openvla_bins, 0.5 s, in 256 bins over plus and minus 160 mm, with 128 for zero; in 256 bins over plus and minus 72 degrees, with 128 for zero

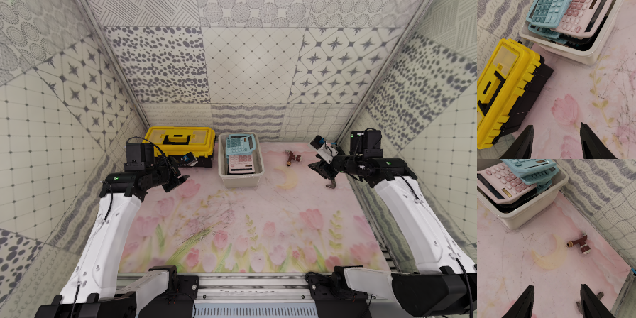R 290 9 656, -37 -6 93, 67 -71 22, 49. L -206 46 640, 32 -6 95, 51 85 -12, 49. Camera 799, 0 -63 -77

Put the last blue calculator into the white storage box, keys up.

149 140 118 132 133 121 138 128 128 128 128 128 128 137
